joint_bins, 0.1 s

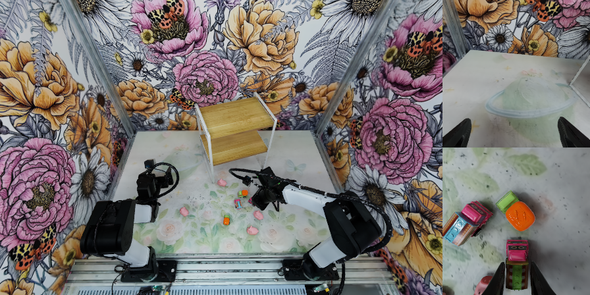R joints 29 91 46 -24 -7 -18, 275 -127 39, 26 28 -92, 75 -66 1, 30. L joints 2 89 19 54 0 -4, 389 319 119, 96 4 -27, 6 -100 7, 90. Camera -126 42 893, 64 -1 -77, -1 -100 1

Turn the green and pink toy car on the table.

128 128 128 128 128 128 59 128 128 128 128 128 128 255
